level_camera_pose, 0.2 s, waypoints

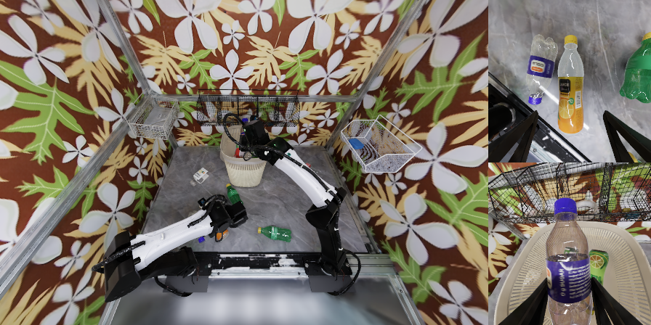R 19 472 512, -23 53 82, 97 17 16, 57. L -132 687 203, -28 91 29, 75 2 67, 95. Camera 797, 0 78 63, 100 0 0
R505618378477553582597517516057 L467672301472591529575502567095

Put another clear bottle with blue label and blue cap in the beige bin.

R503618379479551584597519514017
